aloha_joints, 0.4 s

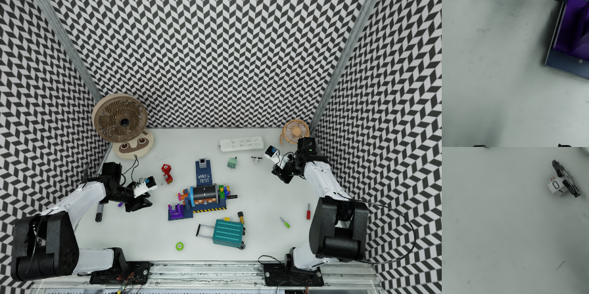R joints -9 87 62 -38 -27 -55, 363 -280 139, 45 38 -81, 77 -62 14, 22. L joints 7 78 42 -43 30 70, 251 252 84, 22 -49 -84, -91 -42 0, 39. Camera -114 -60 871, 64 1 -77, 1 -100 -1
[0.128, 1.368, 0.736, -0.742, 0.527, 1.216, 0.42, -0.152, 1.516, 1.077, -0.661, -0.468, -0.964, 0.24]

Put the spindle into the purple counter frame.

[0.364, 1.389, 0.687, -0.664, 0.589, 1.238, 0.32, -0.173, 1.659, 1.113, -0.464, -0.594, -1.184, 0.25]
